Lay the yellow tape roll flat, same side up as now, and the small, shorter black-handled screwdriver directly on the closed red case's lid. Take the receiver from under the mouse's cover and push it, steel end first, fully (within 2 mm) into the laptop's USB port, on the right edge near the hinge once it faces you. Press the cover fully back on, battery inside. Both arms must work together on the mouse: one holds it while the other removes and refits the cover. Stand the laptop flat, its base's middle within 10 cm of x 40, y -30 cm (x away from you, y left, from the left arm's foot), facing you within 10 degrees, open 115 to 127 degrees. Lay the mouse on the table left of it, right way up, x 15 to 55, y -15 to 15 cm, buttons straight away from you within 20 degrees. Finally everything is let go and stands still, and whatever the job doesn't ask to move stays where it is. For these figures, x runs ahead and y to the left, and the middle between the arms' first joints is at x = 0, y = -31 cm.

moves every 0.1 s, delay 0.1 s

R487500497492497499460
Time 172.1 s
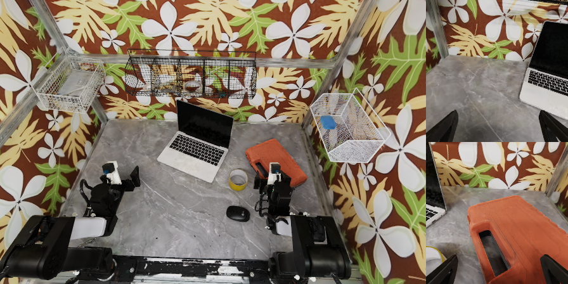C551 R560694364506528596600493496094 L409687366503516599599490499095

R474500495485495499460
R464499493479493499468
R463502492476493498489
R467517486470495497494
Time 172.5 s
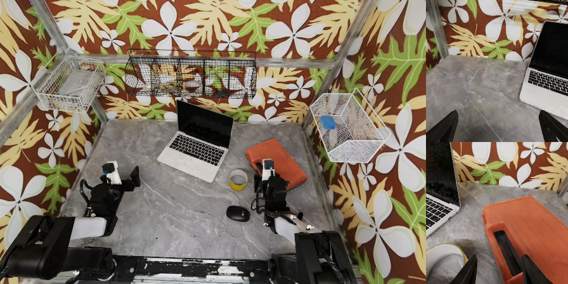C551 R551690365499536593600493504048 L409687366503516599599490499095

R468526482467496496500
R468525480467496496500
R468522481469496497500
R471522482470496496500
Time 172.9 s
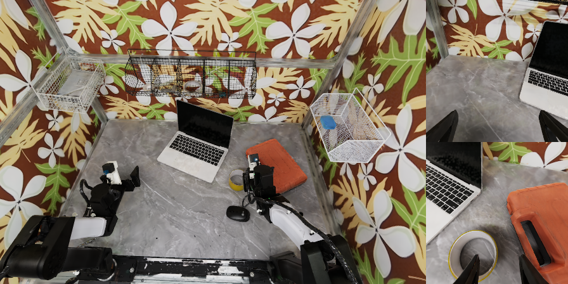C551 R538692363491559580599494516045 L409687366503516599599490499095

R476521482473497496500
R481518483477498497500
R489513486484499498500
R491510488487499498500
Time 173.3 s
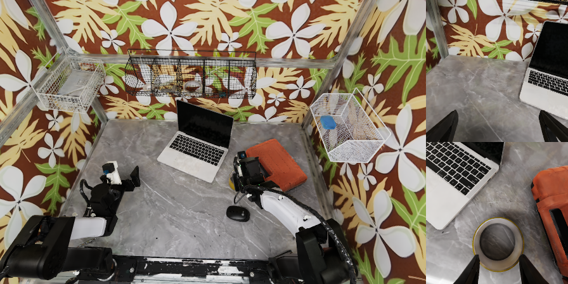C551 R530697360489577563597496522045 L409687366503516599599490499095

R490506490489499499500
R487503493491498500500
R487502495492498500500
R488503495492498500500
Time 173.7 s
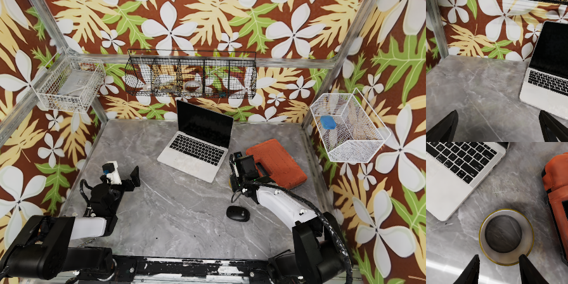C551 R527699358490583555597496524045 L409687366503516599599490499095

R488503495492498500500
R487502495492498501500
R489501495493499501500
R492500495495499501500
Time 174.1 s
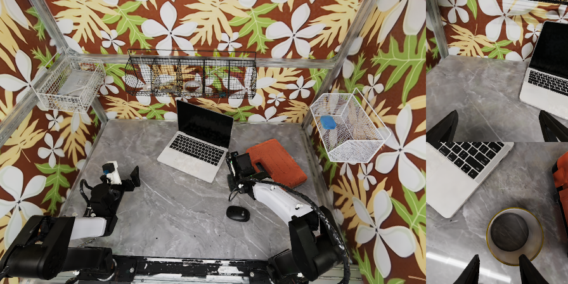C551 R524700358489586550597497525045 L409687366503516599599490499095

R494500496496499501500
R496500497
R496499498
R496499499
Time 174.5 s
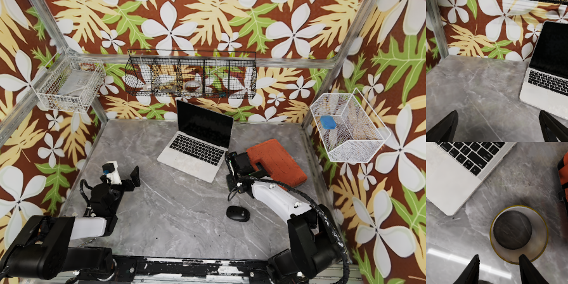C551 R524700357489587548597498526045 L409687366503516599599490499095

R496499499
R497499499
R498500499
hold
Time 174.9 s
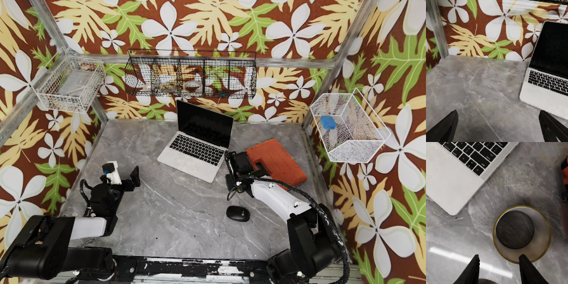C551 R523700357488588546596499526045 L409687366503516599599490499095

hold
hold
R495507510
R490513518501499500500
R487517523
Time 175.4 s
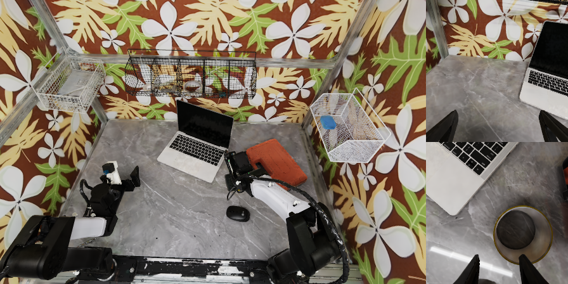C551 R522701358488588545596499526045 L409687366503516599599490499095

R487512523503498501500
R490508518505499501500
R493506514505499502500
R496507509505499501500
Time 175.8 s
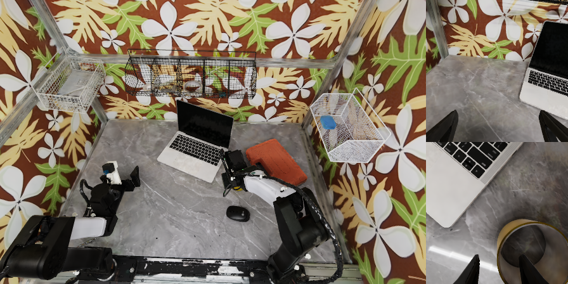C551 R520707362489589544596499527045 L409687366503516599599490499095

R498509506503499501500
R499511503
R501513501
R502515499
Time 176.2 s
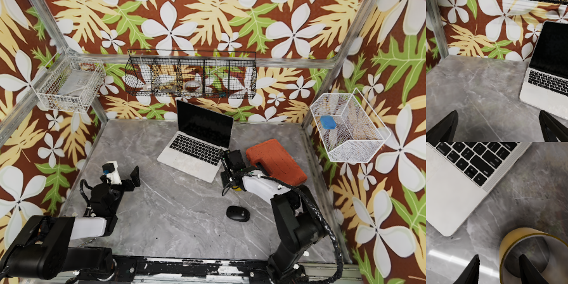C551 R518709365487588546596500527045 L409687366503516599599490499095

R502514499
R502511499501500499495
R502507500501500499495
R502505500502500500490
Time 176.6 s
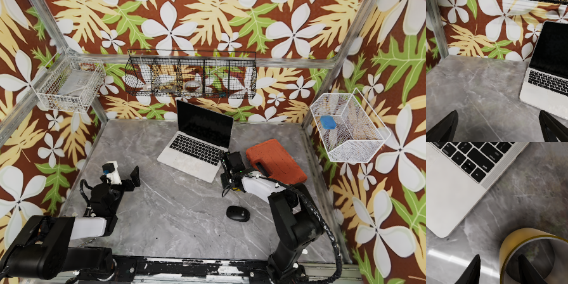C551 R518711365487588546596500527042 L409687366503516599599490499095

R502505499501499500490
R502505499501499499490
R502505499501499499490
R502504499501500499490
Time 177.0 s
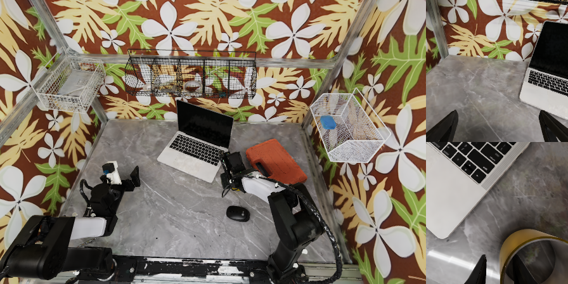C551 R518712365487588546596500527028 L409687366503516599599490499095

R502503499500500499490
R501501500500500499490
R501501500500500500491
R501501500500500500493
